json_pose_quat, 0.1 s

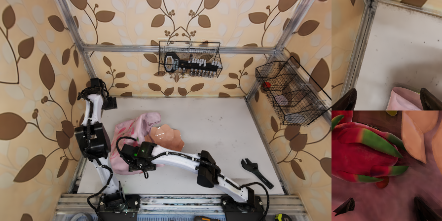R 158 202 83, 13 17 -98, 13 -98 -16, 85. L 478 429 188, 44 11 -89, 25 -97 0, 86. Camera -140 83 917, 63 -1 -77, 0 -100 1
{"right": {"position": [0.158, 0.202, 0.083], "rotation": [0.083, -0.992, -0.058, -0.072], "gripper": 0.085}, "left": {"position": [0.478, 0.429, 0.188], "rotation": [0.029, -0.965, -0.122, -0.229], "gripper": 0.086}}

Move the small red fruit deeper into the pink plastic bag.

{"right": {"position": [0.166, 0.210, 0.066], "rotation": [0.082, -0.987, -0.110, -0.081], "gripper": 0.080}, "left": {"rotation": [0.028, -0.965, -0.121, -0.229]}}
